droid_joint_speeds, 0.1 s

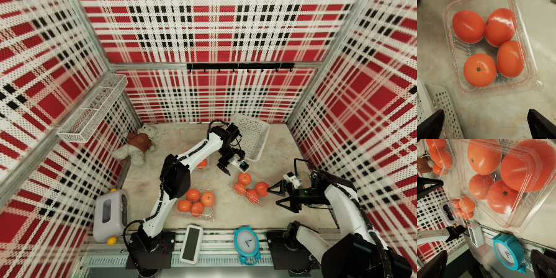R joints -27 62 41 -83 -48 -9, 149 -237 149, 18 74 -65, -33 -58 -75, 94. L joints -43 133 127 -74 29 97, 301 -85 137, -23 -45 -86, -64 74 -21, 94. Camera -51 54 796, 64 0 -77, -1 -100 0

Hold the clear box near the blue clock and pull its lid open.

[-0.18, 0.01, -0.41, 0.32, -0.20, -0.18, 0.00, -0.02, -0.14, -0.38, 0.35, 0.08, 0.47, 0.00]
